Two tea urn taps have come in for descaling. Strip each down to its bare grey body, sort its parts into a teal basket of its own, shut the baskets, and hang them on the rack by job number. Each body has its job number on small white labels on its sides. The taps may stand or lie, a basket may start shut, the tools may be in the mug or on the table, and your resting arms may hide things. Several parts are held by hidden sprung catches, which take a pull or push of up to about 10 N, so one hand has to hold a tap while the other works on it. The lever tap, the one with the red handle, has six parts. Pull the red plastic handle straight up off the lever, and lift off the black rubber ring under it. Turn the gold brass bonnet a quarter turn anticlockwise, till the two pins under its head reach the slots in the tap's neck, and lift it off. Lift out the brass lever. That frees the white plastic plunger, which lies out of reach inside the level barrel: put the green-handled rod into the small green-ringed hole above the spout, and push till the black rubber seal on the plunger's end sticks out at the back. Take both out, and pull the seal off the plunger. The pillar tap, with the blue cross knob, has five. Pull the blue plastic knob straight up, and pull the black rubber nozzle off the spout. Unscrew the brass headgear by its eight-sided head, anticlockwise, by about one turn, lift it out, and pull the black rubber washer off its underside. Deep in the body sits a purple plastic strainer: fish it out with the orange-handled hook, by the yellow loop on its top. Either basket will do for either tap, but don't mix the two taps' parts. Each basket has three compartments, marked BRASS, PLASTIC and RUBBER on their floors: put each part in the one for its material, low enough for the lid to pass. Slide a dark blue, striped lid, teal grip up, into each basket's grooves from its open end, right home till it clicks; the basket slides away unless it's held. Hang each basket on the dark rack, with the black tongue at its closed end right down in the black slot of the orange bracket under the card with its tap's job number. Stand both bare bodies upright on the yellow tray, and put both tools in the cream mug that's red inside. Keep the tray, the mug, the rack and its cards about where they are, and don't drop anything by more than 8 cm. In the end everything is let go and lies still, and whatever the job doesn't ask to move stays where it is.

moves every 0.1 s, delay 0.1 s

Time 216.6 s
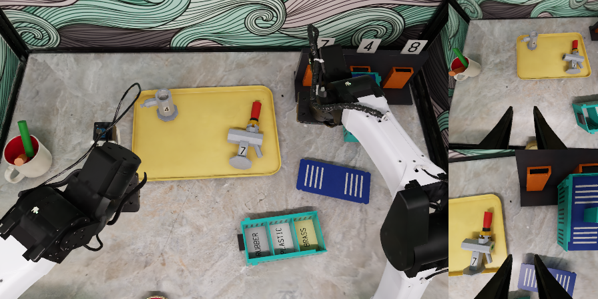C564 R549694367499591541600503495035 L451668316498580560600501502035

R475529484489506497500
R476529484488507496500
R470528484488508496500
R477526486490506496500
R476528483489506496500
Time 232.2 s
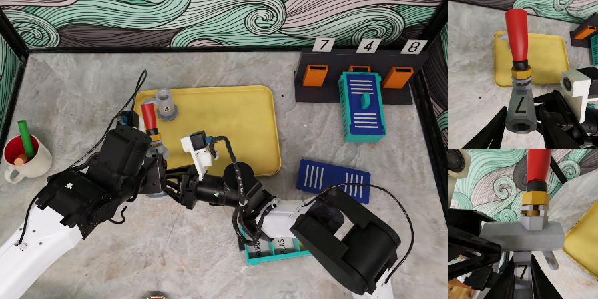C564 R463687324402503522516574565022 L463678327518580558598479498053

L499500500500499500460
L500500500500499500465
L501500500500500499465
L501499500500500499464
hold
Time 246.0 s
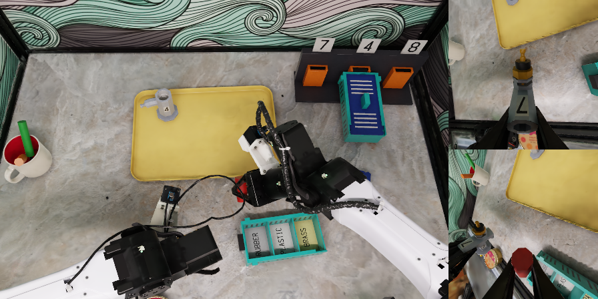C564 R508689317439578515575551541024 L467688292486588545597522487036

R540525470487509471490
R541524470487510471490
R542524470487510471490
R541524471487510472490
R538522473488510474490
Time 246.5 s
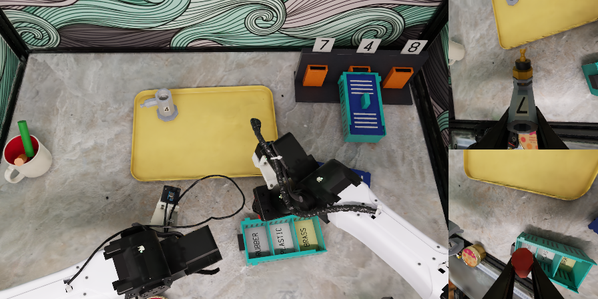C564 R520696310466593511591529530024 L467688292486588545597522487036

R534521475488509477490
R526516479490507482490
R523514481491506484490
R521513481491505485490
R521513481491504486490
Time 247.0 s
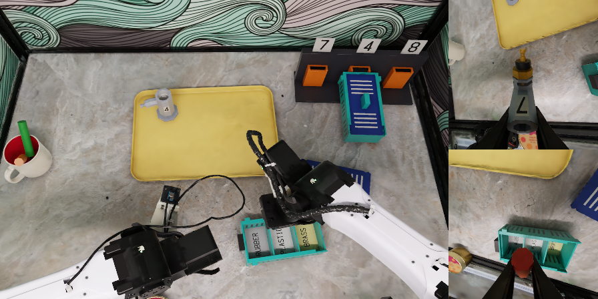C564 R527701306483598507596515522024 L467688292486588545597522487036

R520512481491504486490
R520511481491504487490
R520512480491504486490
R520511481491504486490
R518510481492503488490
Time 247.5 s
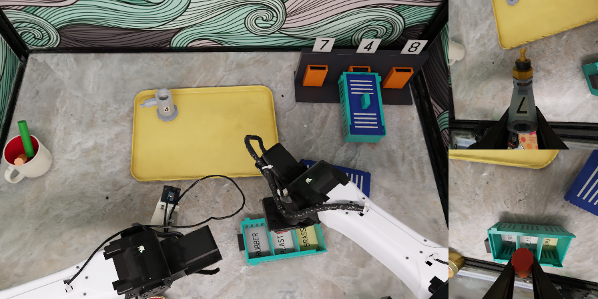C564 R530703305491600504598508518024 L467688292486588545597522487036

R516508483493502489490
R514507484493502491490
R514507484493502491490
R513507484493502492490
R513507484493501492490
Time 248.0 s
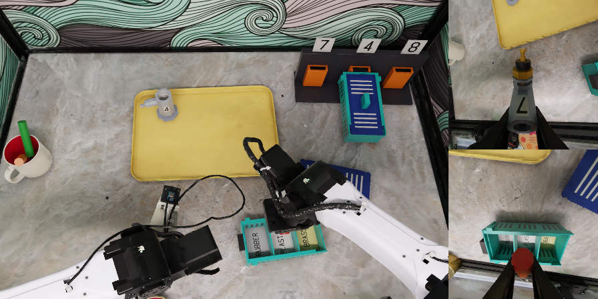C564 R531703304494600503598505517024 L467688292486588545597522487036

R512506485494501493490
R510505488495501494490
R507504491497501496490
R505503494498500497490
R503502497
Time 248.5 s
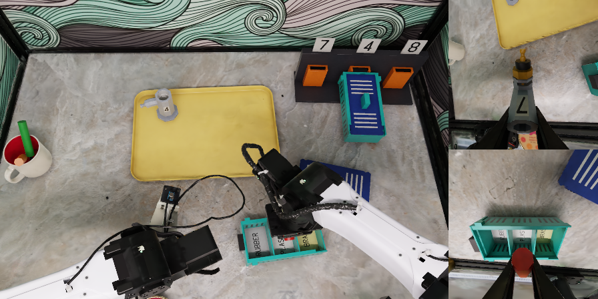C564 R534705301500600499599500516024 L467688292486588545597522487036

hold
hold
hold
R499510500
R499519500
R498525500500501501490
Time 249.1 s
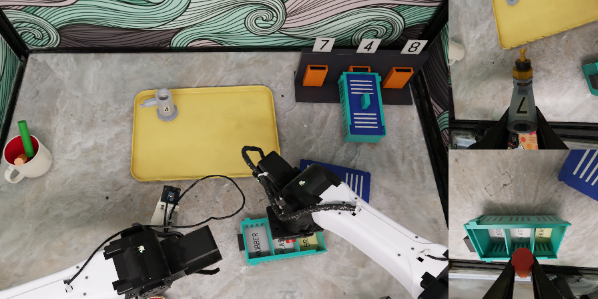C564 R535706299502600497599498516024 L467688292486588545597522487036

R495523503502501502490
R492517506504501503490
R491509507504500504490
R492508507504501503490
R494508506503501503490
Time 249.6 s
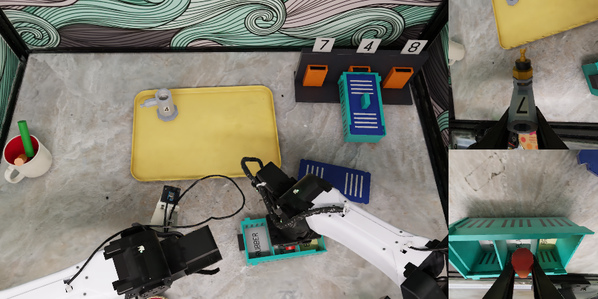C564 R535714298503600496599497515024 L467688292486588545597522487036

R495509504502501502490
R495509504
R494508505502500502490
R495508504502500502490
R495506504502500502490
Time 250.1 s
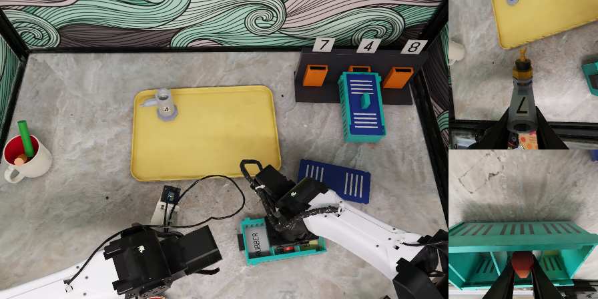C564 R535718298503600497599498515024 L467688292486588545597522487036

R496503504502500502490
R496501504502501502490
R496500504
R496500503
R496499503502500502514
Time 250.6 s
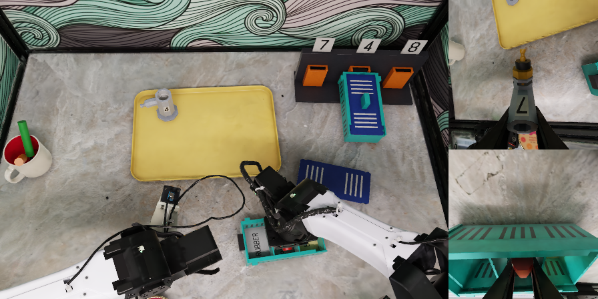C564 R534719299502600498599498514024 L467688292486588545597522487036

R497499502501500502508
R498499501501500501507
hold
hold
hold
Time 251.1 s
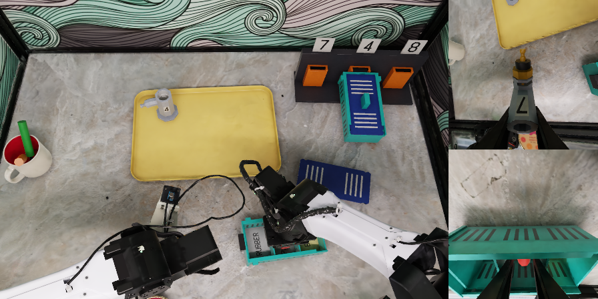C564 R534719299501600499599499514032 L467688292486588545597522487036

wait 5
R500487501 L501500500501506496490
R500475501 L502501501501513491490
R499464501 L503500502501519487490
R499458502 L508499503501522484490
R496456500501498507511 L514499503501524483490
R494455498501496513511 L519500503501526483490
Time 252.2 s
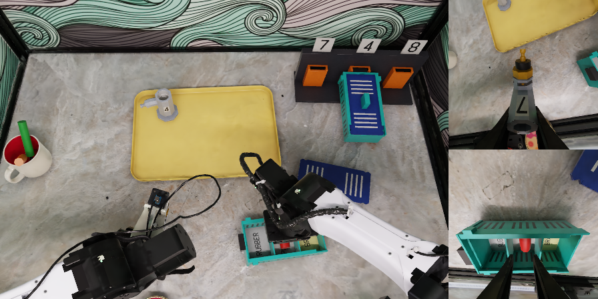C564 R533710300499600501599501514034 L463689292501588548596513474036

R495466497500496512506 L521498502501521486490
R487466500500495516500 L523496503501522485490
R480465501500494519500 L525495503502523483490
R482471502500495516500 L523494503502519484490
R476466503502494519500 L524491503503521483490
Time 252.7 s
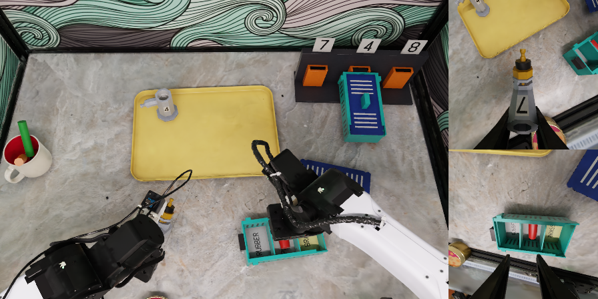C564 R529698300483599503597516518042 L463691292521587545589502455036

R471464503503494521500 L527489504503524480490
R475470504502495518500 L526489504503521482490
R469467506504494521500 L526487504505523480490
R463465509505494524500 L529484503506526478490
R468469509505495521500 L528484504505522480490
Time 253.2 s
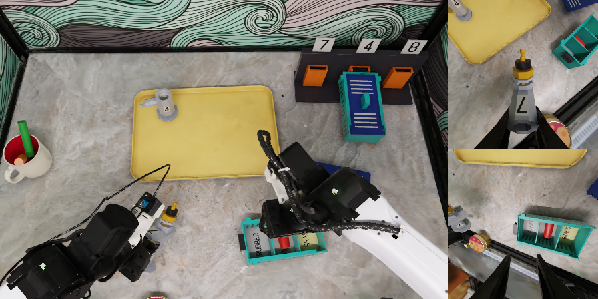C564 R522689299466594503592533522042 L463693293538584538580491441036

R462466510506494523500 L527481504507524479490
R457464511506494526500 L530480504507527477490
R462468510506495522500 L527481504507523479490
R458468511506496520500 L526480503507519482490
R453469510505496517500 L526478501508516485490
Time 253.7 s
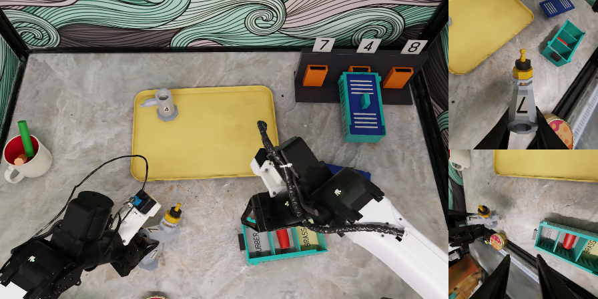C564 R512683301447585504583550526042 L463694294553579531569481430036

R450469511505496515500 L524479502507512486490
R453478513504497512500 L521480503506510488490
R461486512502499509500 L520481504506508488490
R467490510502499507500 L518483504505507489490
R471490511503500507500 L515485504504505491490
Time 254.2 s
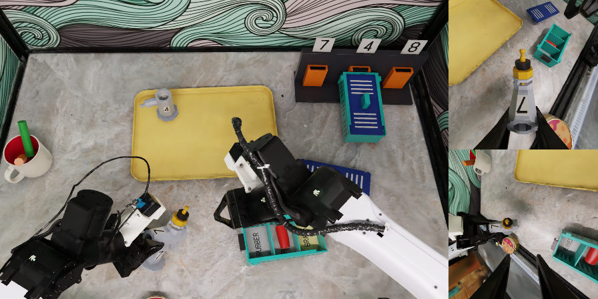C564 R499679302440580503577557530042 L467692293560575528561479424036

R474489511504500506500 L511489502503504493490
R477489512504500506500 L507492501502502496490
R479489513504500505500 L504495501
R480490513504500505500 L501497501
R480490512504500505500 L500498501
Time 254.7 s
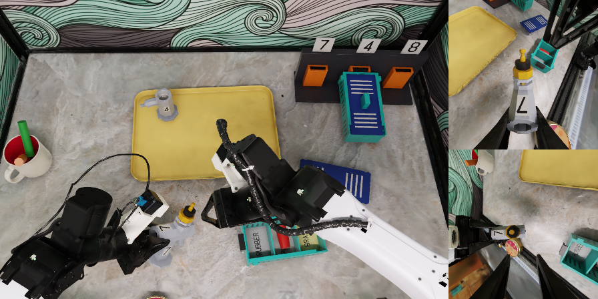C564 R494679302439579502576558529042 L470689294566570528557478421036

R480490511504500505500
R483490511505500505500
R486489511505500505500
R488489511505500505500
R489490511504500505500
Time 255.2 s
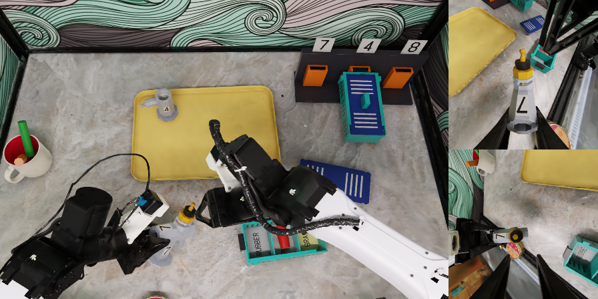C564 R491680302439579503576558529042 L470689294566569528557478421036

R489490511504500504500
R489490510504499504500
R491491509504499504500
R494494506503499503500
R497497503
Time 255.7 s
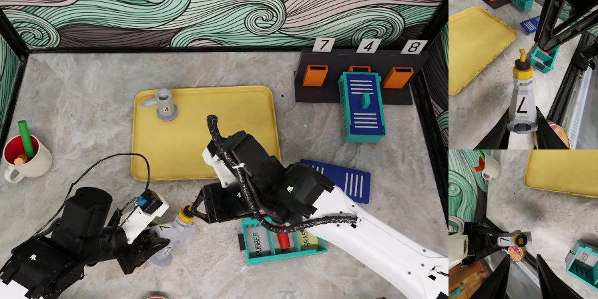C564 R489678304437577505575559530042 L470689294566569528557478421036

R499498501
hold
hold
hold
R494504502500499502500
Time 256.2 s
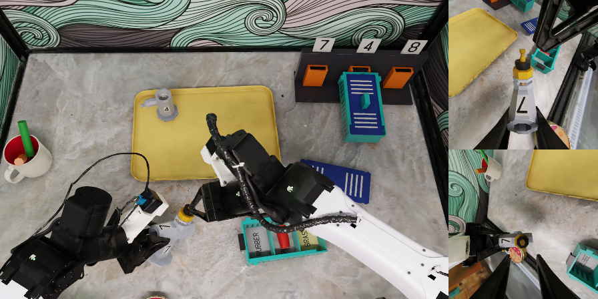C564 R488677305436576505574560531042 L470689294566569529557478421036

R490507504500499503500
R487509505500498504500
R490508503500498503500
R492508500
R494509497
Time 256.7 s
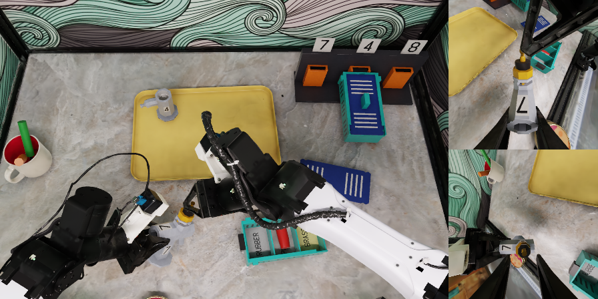C564 R485679307434575507572561533042 L470689294566570528557478421036

R494511496
R493514495
R494516494497499499500
R495516494497500499500
R497514494497500499500
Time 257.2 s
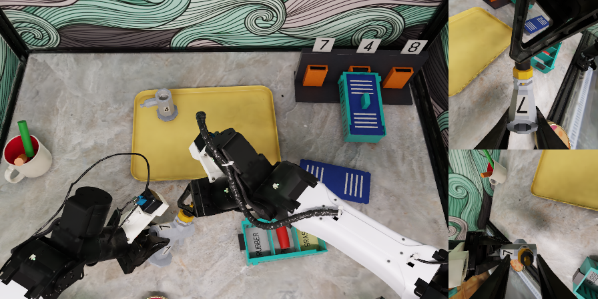C564 R482680308432573507570562535042 L470689294566570528557478421036

R500512495497501499500
R501510495497501499500
R502511495496501499500
R502511495496501498500
R503511494496501498500
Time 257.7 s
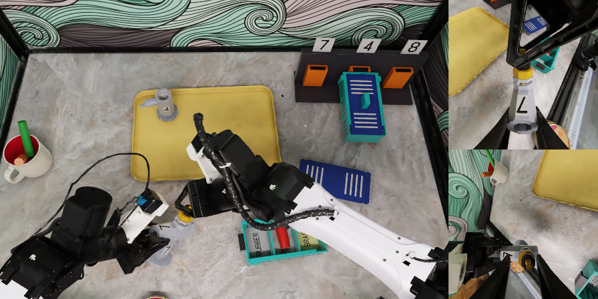C564 R481681308432573507570562536042 L470689294566570528557478421036

R502509495497501498500
R501505496
R500502498
hold
hold
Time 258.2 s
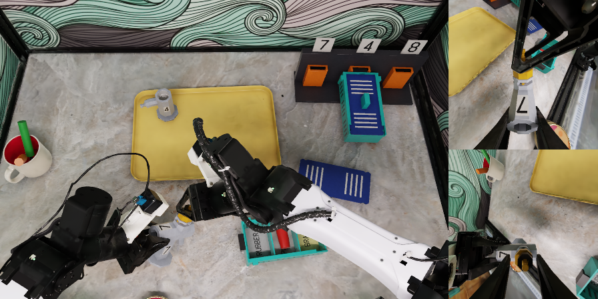C564 R481683307433574505571562533042 L470689294566570528557478421036

hold
hold
R501500500500500500460
R501500500500500500460
R500499500500500500479
R500499501500500500480
